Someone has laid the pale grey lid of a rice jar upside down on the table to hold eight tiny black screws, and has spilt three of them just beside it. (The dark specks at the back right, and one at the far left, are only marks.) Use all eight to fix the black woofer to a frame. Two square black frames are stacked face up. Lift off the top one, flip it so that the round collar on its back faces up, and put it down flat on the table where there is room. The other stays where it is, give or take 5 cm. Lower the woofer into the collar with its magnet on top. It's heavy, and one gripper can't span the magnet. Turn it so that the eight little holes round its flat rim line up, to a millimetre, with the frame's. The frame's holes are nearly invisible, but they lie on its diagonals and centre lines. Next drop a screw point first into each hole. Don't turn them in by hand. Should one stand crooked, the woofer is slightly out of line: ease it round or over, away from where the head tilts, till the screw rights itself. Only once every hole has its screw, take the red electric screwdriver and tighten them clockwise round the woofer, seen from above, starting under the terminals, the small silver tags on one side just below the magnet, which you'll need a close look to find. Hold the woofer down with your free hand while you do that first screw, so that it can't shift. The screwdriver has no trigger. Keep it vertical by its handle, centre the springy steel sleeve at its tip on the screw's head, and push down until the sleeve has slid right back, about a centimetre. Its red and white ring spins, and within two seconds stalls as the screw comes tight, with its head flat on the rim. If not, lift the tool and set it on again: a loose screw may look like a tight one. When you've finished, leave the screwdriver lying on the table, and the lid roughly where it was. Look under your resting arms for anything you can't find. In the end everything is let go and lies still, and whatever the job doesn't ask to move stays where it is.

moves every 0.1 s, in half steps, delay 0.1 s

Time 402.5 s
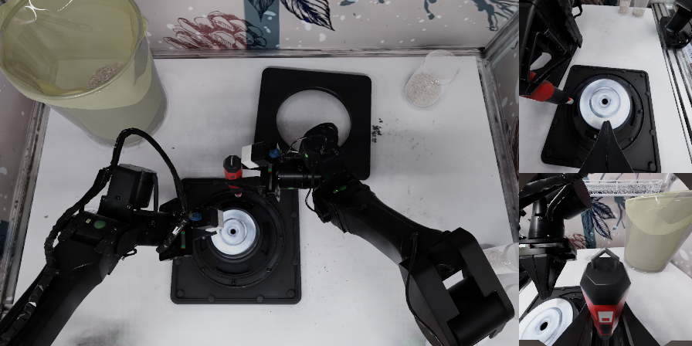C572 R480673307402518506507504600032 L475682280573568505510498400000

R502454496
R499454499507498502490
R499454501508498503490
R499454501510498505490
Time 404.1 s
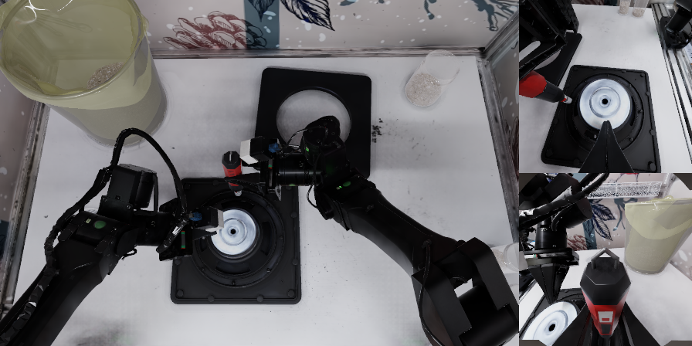C572 R481668307402519506507503600032 L475682280573568505510498400000

hold
hold
hold
hold
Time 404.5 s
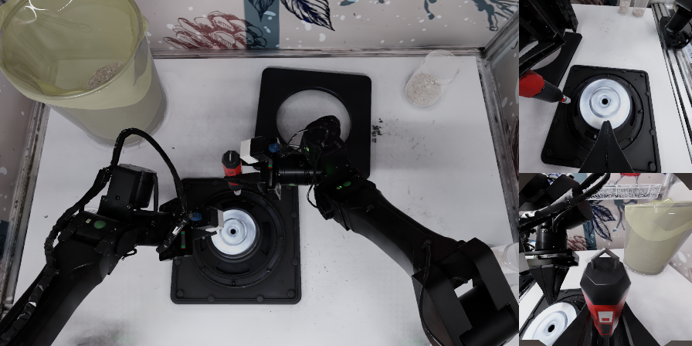C572 R480668307402518506507502600032 L475682280573568505510498400000

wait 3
R496506498
R494510497
R494514497
R494518497
R496522498
R499526499
R499528499
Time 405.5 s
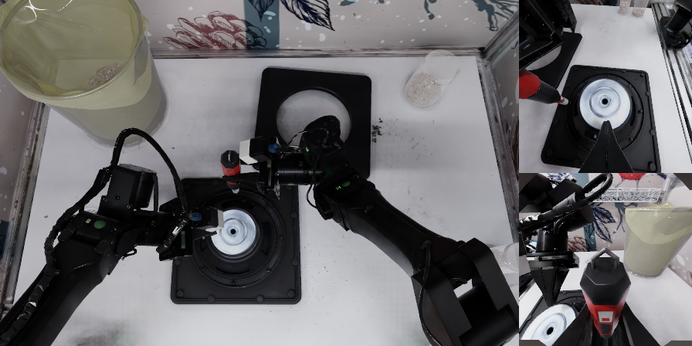C572 R480667307402517506506500600032 L475682280573568505510498400000

R499530499
R499530499494500497490
R500530497494500497490
R500532497494500497490
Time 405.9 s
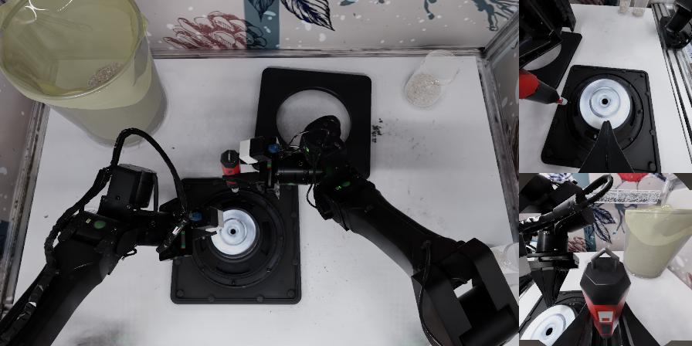C572 R480666307402517506506499600032 L475682280573568505510498400000

R500532497493500495490
R499532496493500495490
R499530496492500497490
R500524497494500497490
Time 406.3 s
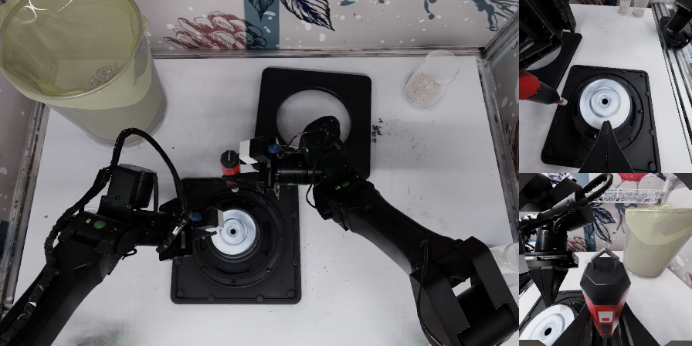C572 R480668307402517506506500600032 L475682280573568505510498400000

R500512497
hold
hold
hold
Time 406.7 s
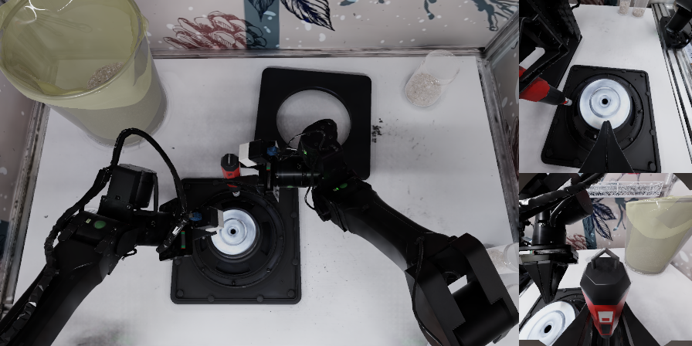C572 R480670307402518506506502600032 L475682280573568505510498400000

hold
hold
hold
hold
R500496500
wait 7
R501500501
R501502501
R503522500494502497490
R504536499489502494490
R504540499489502494490
R504544499489502494490
R506552500486502491490
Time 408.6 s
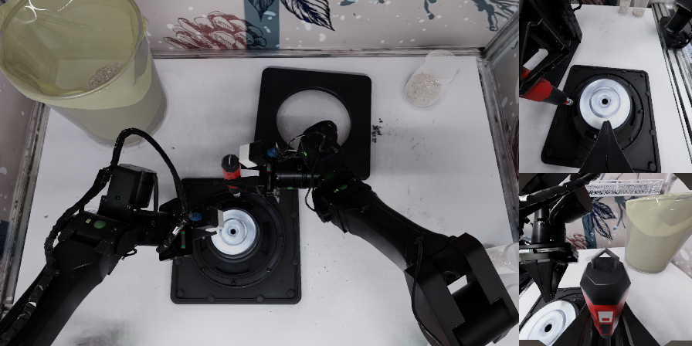C572 R480671306402518506507502600032 L475682280573568505510498400000

R506558500485502489490
R507564499482504489490
R507570499481504488490
R507576499479504486490
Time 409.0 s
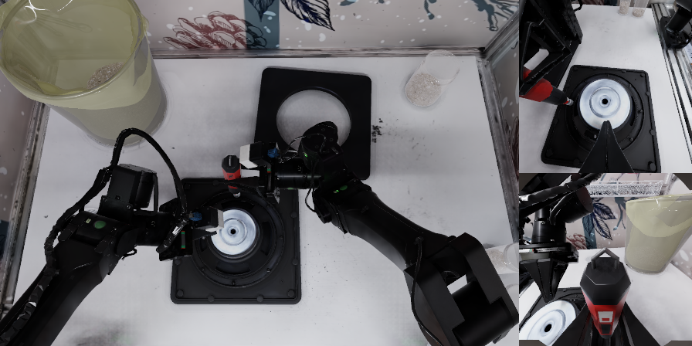C572 R480672306402518506507502600032 L475682280573568505510498400000

R507578499479504486490
R507570496481502488490
R507568496481502488490
R507568496481502488490
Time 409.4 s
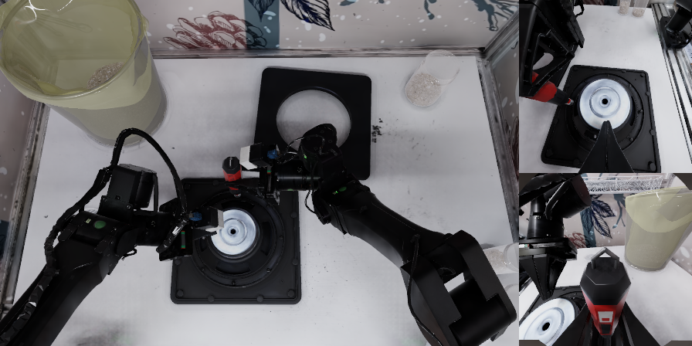C572 R480674306402519507507503600032 L475682280573568505510498400000

R507568496481502488490
R507568496479502486490
R507568496479502486490
R507566496479502486490
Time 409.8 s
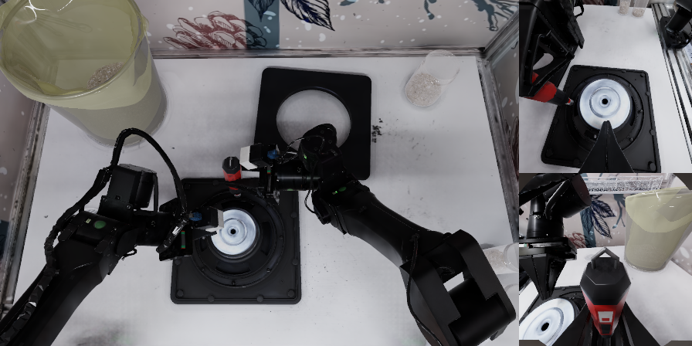C572 R480675306402519507508504600032 L475682280573568505510498400000

R509556495482502489490
R507556493481502488490
R500500500500500500490
hold
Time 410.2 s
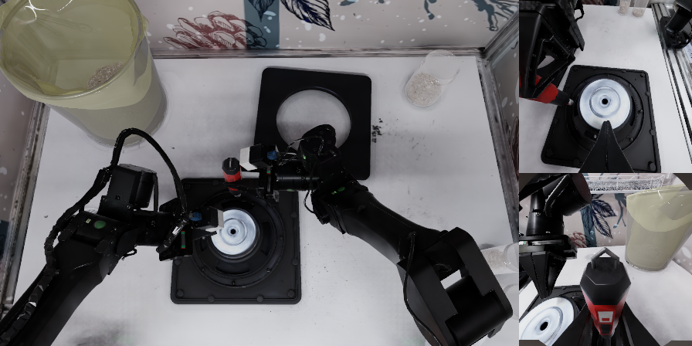C572 R480675306402518506507503600032 L475682280573568505510498400000

hold
R500504500
R497476500507498505490
R497446500518496511490
R493418501526494517490
R491390502536494521490
R491392502536494521490
R493394504536494521490
R491394502536494521490
R491394502535494520490
R494404503525496515490
R497416503517498509490
R499428501506500503490
R501438501499502499490
R527424497
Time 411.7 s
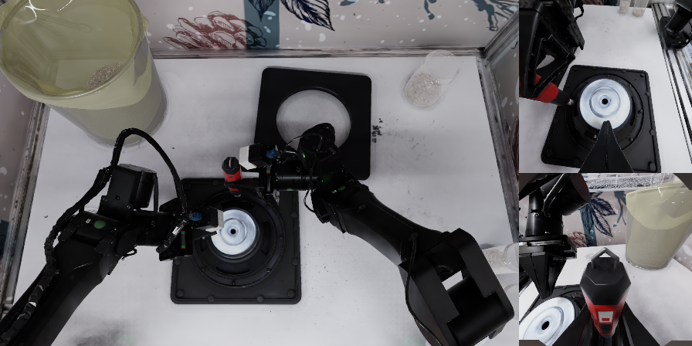C572 R480675306402521506507506600032 L475682280573568505510497400000

R551410491507500505490
R561402484508496509490
R575418472508494509490
R571446467507494507490
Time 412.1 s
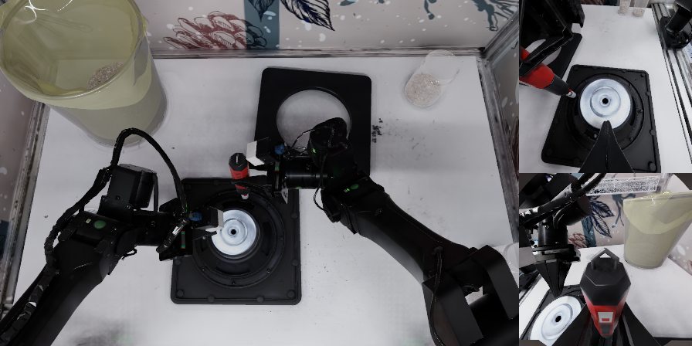C572 R487666306403521509510505599032 L475682280573568505510497400000

R557470456505490506490
R544472459508490506490
R530474467512490508490
R521474473514490509490
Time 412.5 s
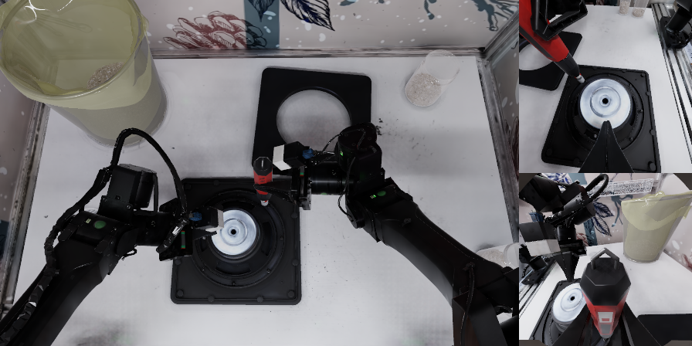C572 R495667301403522507509508599032 L475682280573568505510497400000

R516478479514492509490
R512472486517494509490
R507468490518494511490
R506468495518492511490
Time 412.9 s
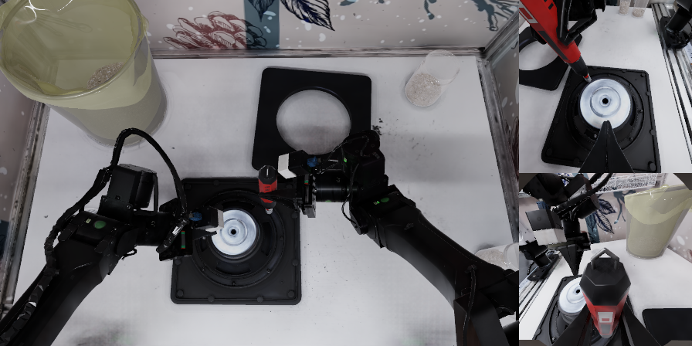C572 R497671299403523507509510599032 L475682280573568505510497400000

R504472496518492511490
R504478496517494509490
R503484494515494508490
R503484494514494509490
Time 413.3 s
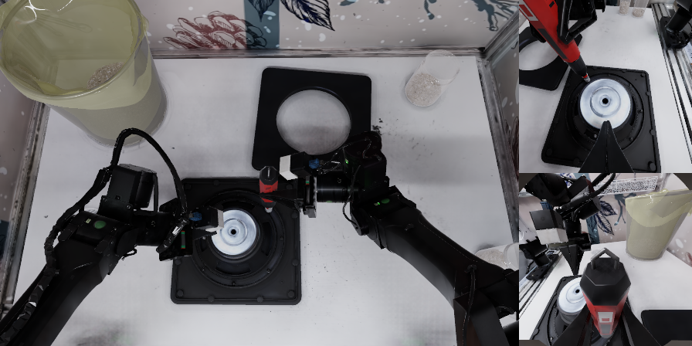C572 R497670299403522507508508599032 L475682280573568505510497400000

R503480497512494508490
R503480497512494508490
R501482499511494506490
R501482499511494506490
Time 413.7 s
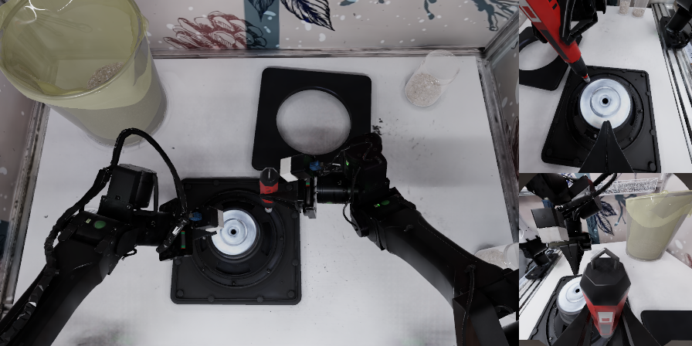C572 R497670299402521507508506600032 L475682280573568505510497400000

R501484499508496506490
R501486499507496505490
R500492500
R499496499
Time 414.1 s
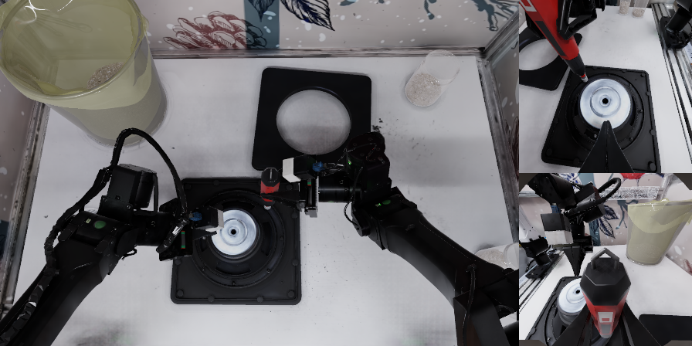C572 R497668299402518505506503600032 L475682280573568505510497400000

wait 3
R500502503
R503504506
R503506506
R503506506
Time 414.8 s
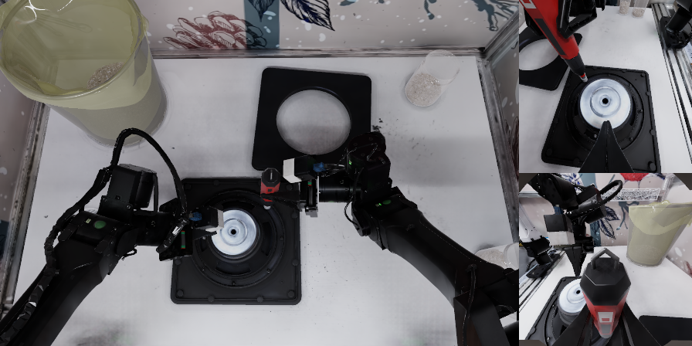C572 R497668299402518505505502600032 L475682280573568505510497400000

R501508504
R500508503
R500508503
R500508503
R500508503
R501508501
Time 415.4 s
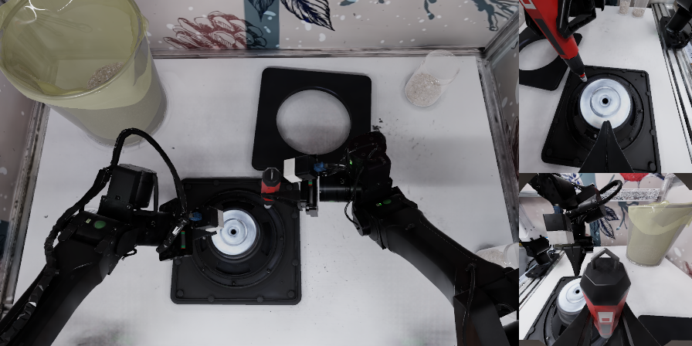C572 R498668299402517505505501600032 L475682280573568505510497400000

R501508501
R501506501
hold
hold
hold
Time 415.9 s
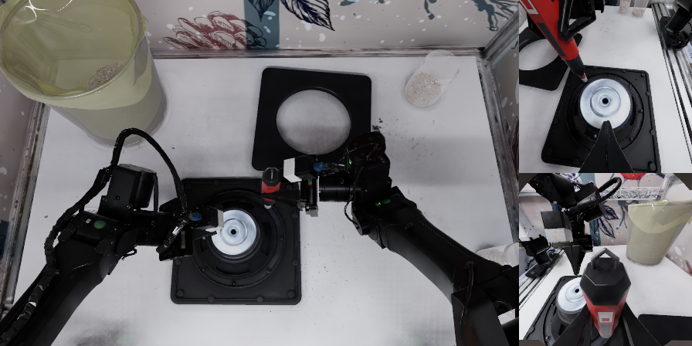C572 R498669299402518505505502600032 L475682280573568505510497400000

hold
R500506500
R499512499
R500528497494502497490
R502538496490504495490
R502534496490504495490
R503532497490504495490
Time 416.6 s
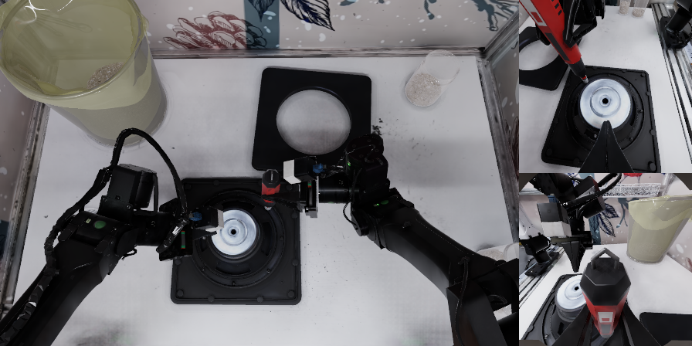C572 R498672299402518505505503600032 L475682280573568505510497400000

R503534497489504494490
R503540497488506492490
R504544496485506492490
R504546496485506492490
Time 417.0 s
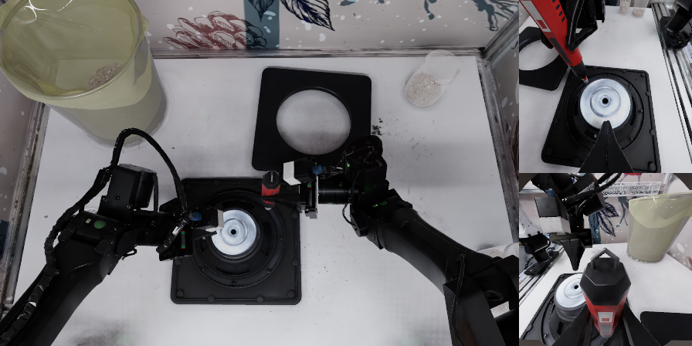C572 R498674299402518505505503600032 L475682280573568505510497400000

R504546496483506491490
R506548497483506491490
R506544497483508491490
R506542497483508491490
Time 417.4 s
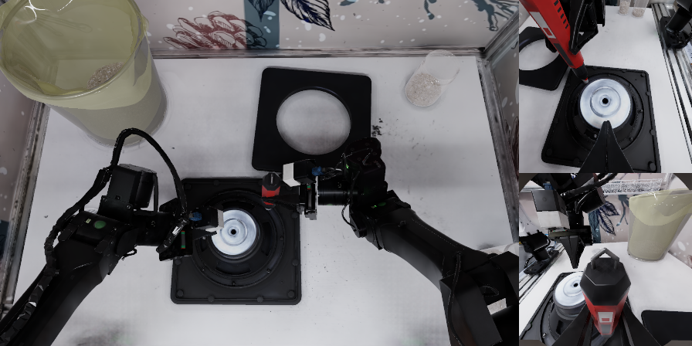C572 R498675299402518505505503600032 L475682280573568505510497400000

R504542496482508489490
R504542496482508489490
R506544497481508491490
R500500500500500500490
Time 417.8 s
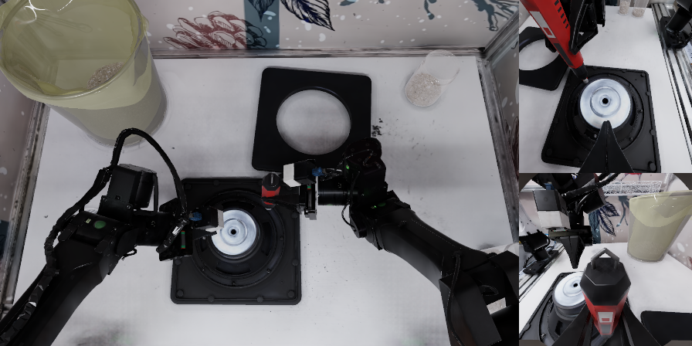C572 R498675299402518505505502600032 L475682280573568505510497400000

R500500500
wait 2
R499480501508498503490
R496456501515496508490
R496436501525494512490
R493414501533490515490
R493416501533490515490
R493416501532492514490
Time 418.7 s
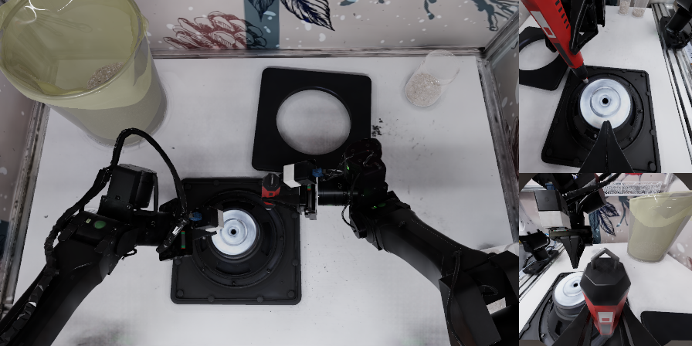C572 R498675299402517505505501600032 L475682280573568505510497400000

R493416501531492515490
R494416503531492515490
R494420503521494511490
R497426503514496506490
R500432503504500502490
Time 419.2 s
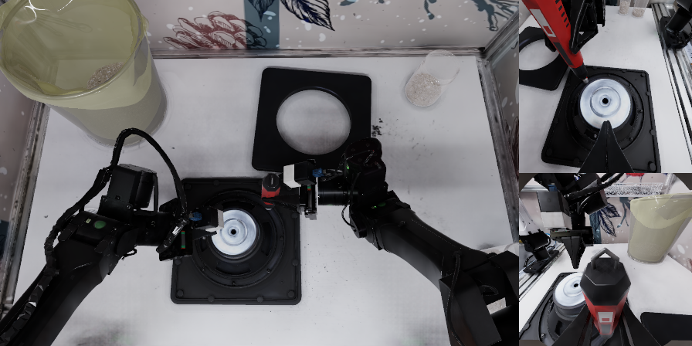C572 R498674299402517504504501600032 L475682280573568505510497400000

R501440501499504499490
R515436481
R530440459
R534446452
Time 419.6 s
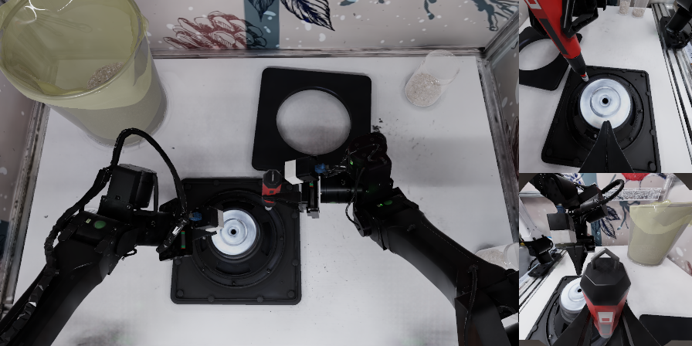C572 R499666297402518504505502600032 L475682280573568505510497400000

R534462439
R527480437
R521496437
R516496450
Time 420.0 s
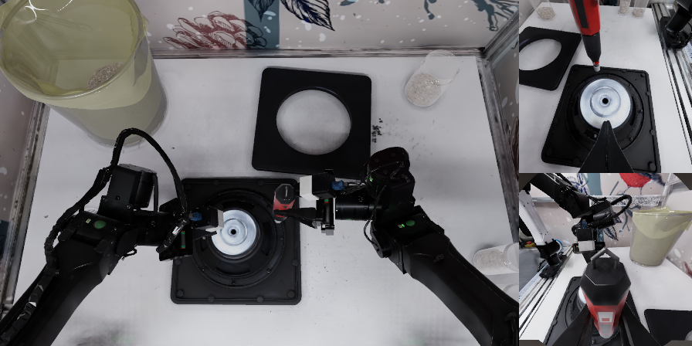C572 R504662287402518505506503600032 L475682280573568505510497400000

R508500465
R505506473
R504510480
R503502489507502502490
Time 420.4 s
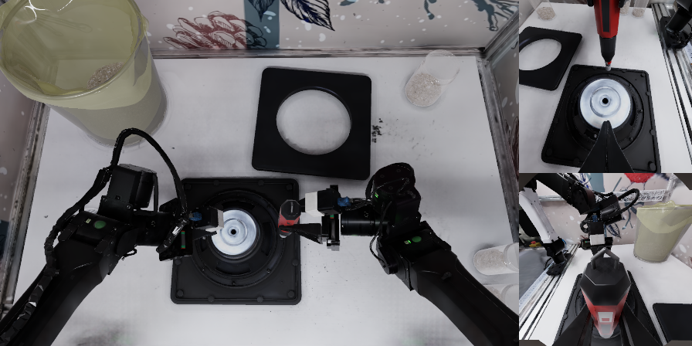C572 R505665283402519505506505600032 L475682280573568505510497400000

R500494497510502505490
R500494500511502503490
R500500500508502503490
R499506501507502502490
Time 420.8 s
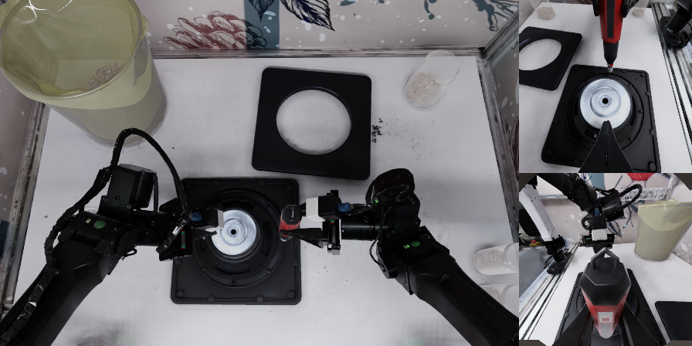C572 R506666282402519505506504600032 L475682280573568505510497400000

R500508503507502502490
R498506504
R500504503
hold
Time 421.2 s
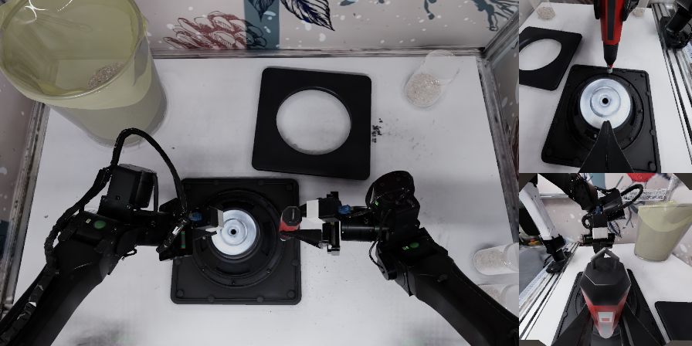C572 R506667282402518505506503600032 L475682280573568505510497400000

hold
hold
R493504504
R488506505
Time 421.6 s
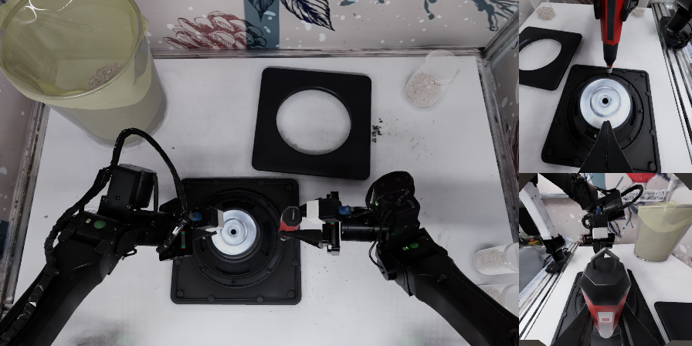C572 R506667282402518506506502600032 L475682280573568505510497400000

R488506505
R491506502
R496506501
R496506501
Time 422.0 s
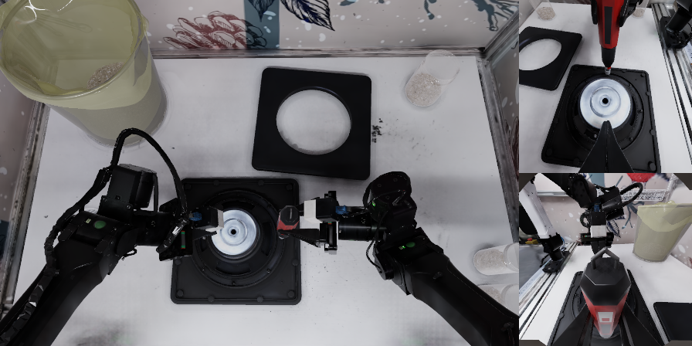C572 R505668283402518507507501600032 L475682280573568505510497400000

R496506498
R496504498
R496502498
R496502498
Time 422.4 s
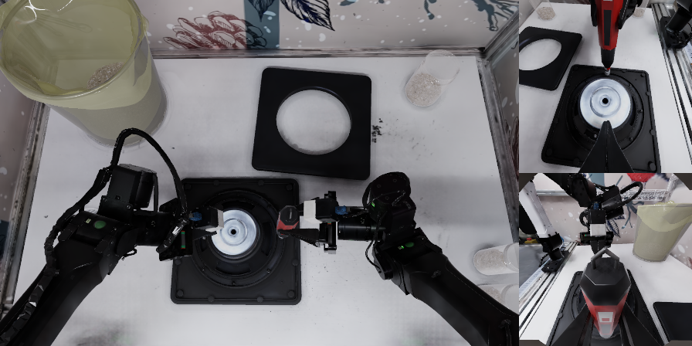C572 R505669283402518507507500600032 L475682280573568505510497400000

R496502498
hold
hold
hold
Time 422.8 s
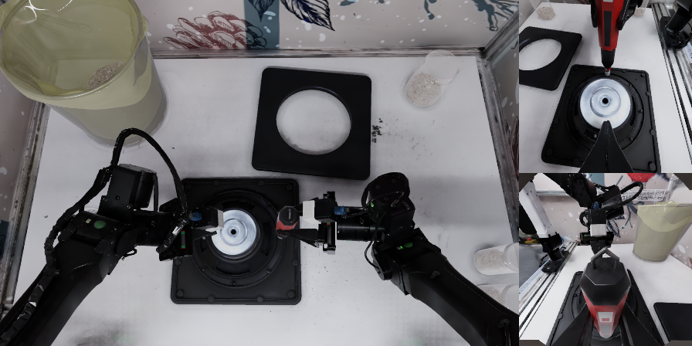C572 R505669283402518507507501600032 L475682280573568505510497400000

hold
R502502496
R502502493
R502502493
R500498497500498500490
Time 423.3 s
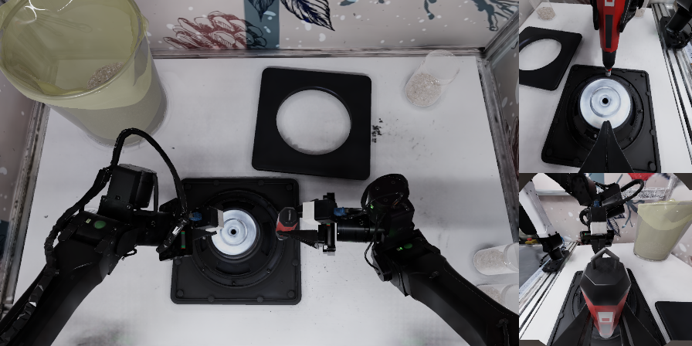C572 R505670282402518507507502600032 L475682280573568505510497400000

R499494499
R500492500
R500492500
R500492500
R500494500
R500492500
R500492500
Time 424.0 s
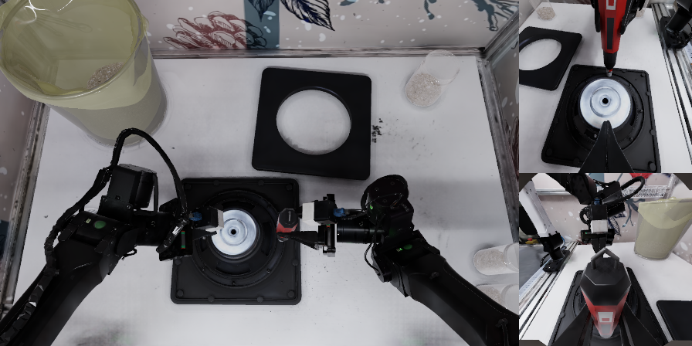C572 R505671282402519506507503600032 L475682280573568505510497400000

R499492501
R499490501
R499492501
R499494499
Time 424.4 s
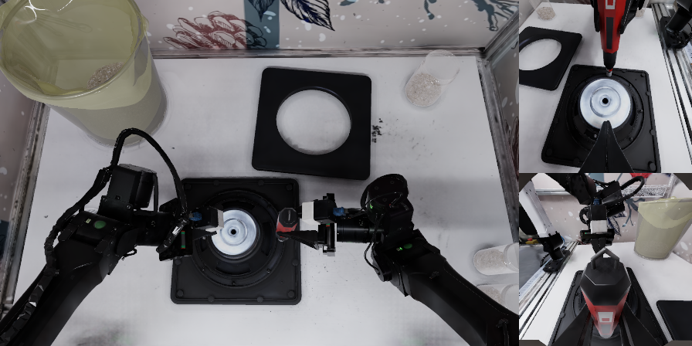C572 R505670282402518506507502600032 L475682280573568505510497400000

R500496497
hold
hold
R500500500
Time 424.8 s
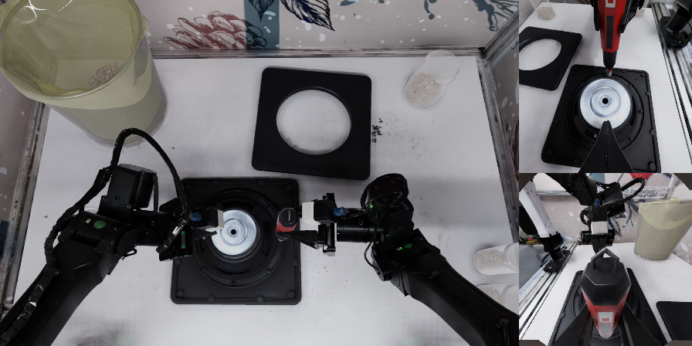C572 R505670282402518506506502600032 L475682280573568505510497400000

R501504501
R501516501496502498490
R503528500492504497490
R503530500492504497490
R504538499490504495490
R504546499489506494490
R506550497486506494490
R506552497486506494490
R506552500486506494490
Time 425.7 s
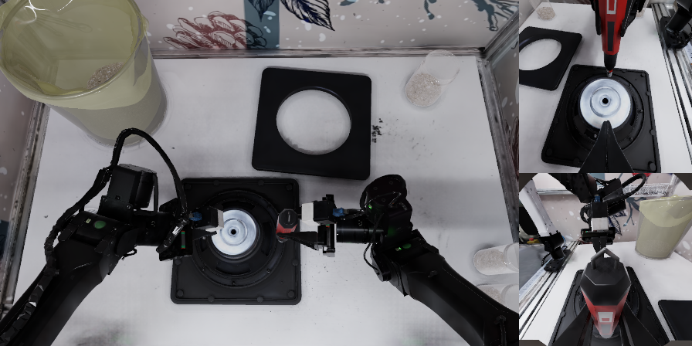C572 R505671282402518506506503600032 L475682280573568505510497400000

R506556497483508491490
R507560496481508491490
R509558495481508491490
R507554496482508492490
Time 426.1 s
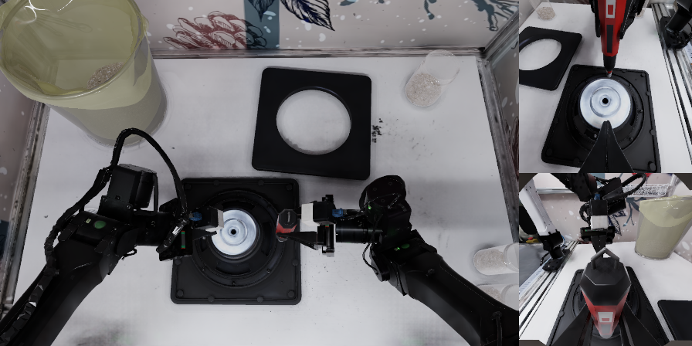C572 R505673282402519506506503600032 L475682280573568505510497400000

R507548499483508491490
R506548497483508491490
R506548497483508491490
R507548499483508491490
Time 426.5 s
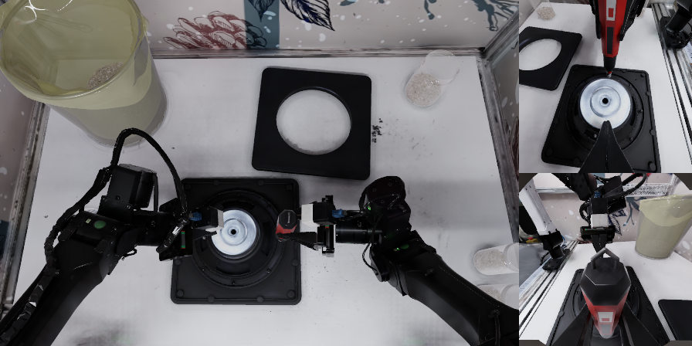C572 R505673282402518506506503600032 L475682280573568505510497400000

R506542497485506492490
R506532497486506494490
R504530496486504494490
R504530496486504494490
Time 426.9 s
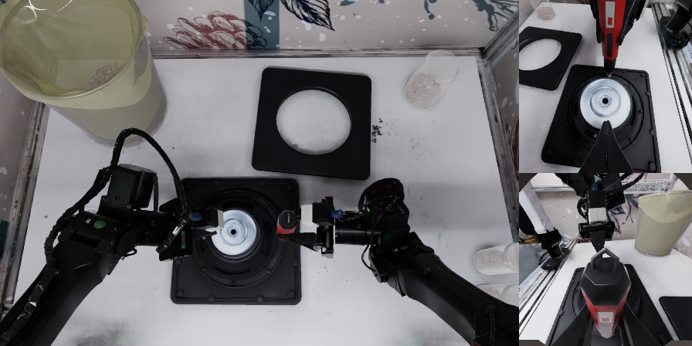C572 R505675282402519507508504600032 L475682280573568505510497400000

R504528496486504494490
R504528496486504494490
R500500500500500500490
hold
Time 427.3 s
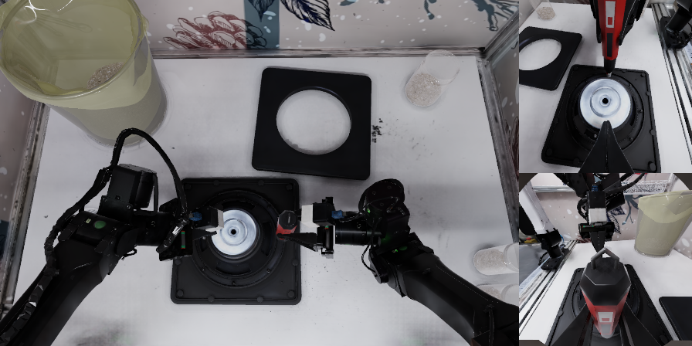C572 R505675282402518507508504600032 L475682280573568505510497400000

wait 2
R497482500507498505490
R496462501515496508490
R494444503524492511490
R493424504531492515490
R493426504531492515490
R493426504531492515490
R493426504531492515490
R493426504531492515490
R494428503524494511490
R497430503514496506490
R499432501506500503490
R500440503500502500490
R495440477
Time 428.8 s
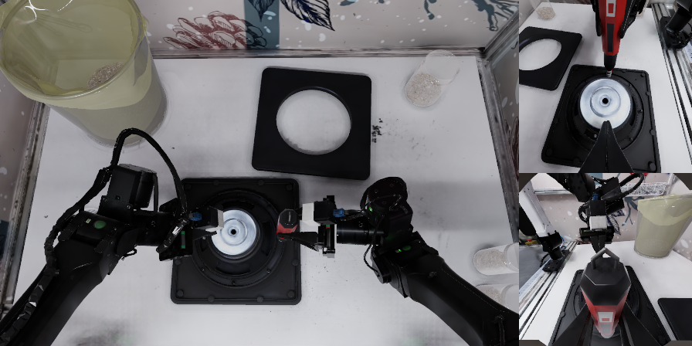C572 R505670281402519507508504600032 L475682280573568505510497400000

R489442453503498500490
R487440444508496503490
R480454437510496505490
R475476444506500503490
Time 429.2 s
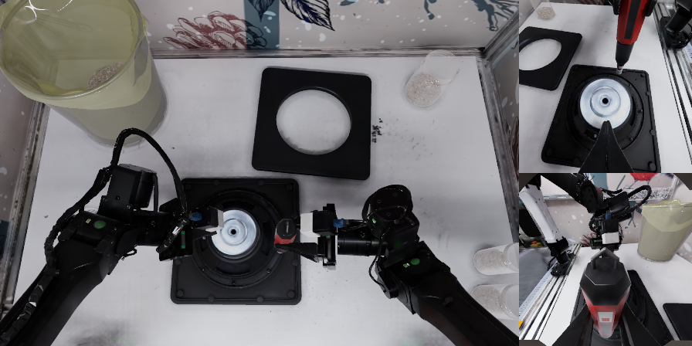C572 R503663273402519506506504600032 L475682280573568505510497400000

R474486451506500503490
R479480465510502505490
R484478482512504508490
R489480491517504509490
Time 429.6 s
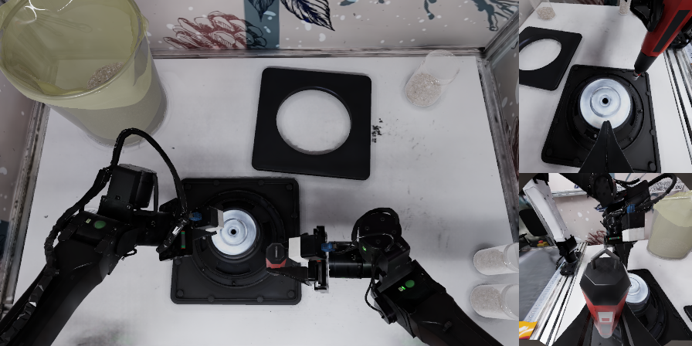C572 R499666265403522503505508600032 L475682280573568505510497400000

R490482495517502509490
R492478500518502511490
R491476502517502512490
R493480504515500511490
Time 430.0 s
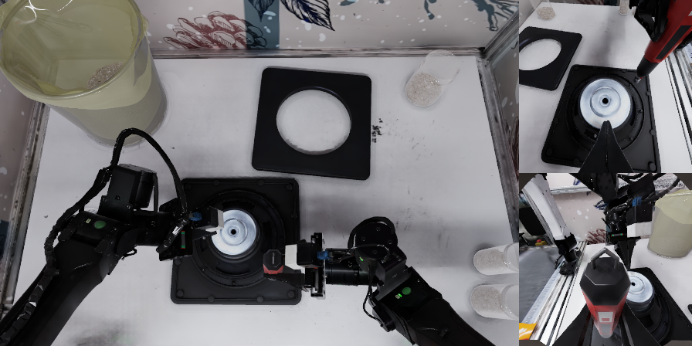C572 R499668264403522505506507600032 L475682280573568505510497400000

R494486505515500511490
R494490505514500509490
R496488504514500509490
R496480504514500509490
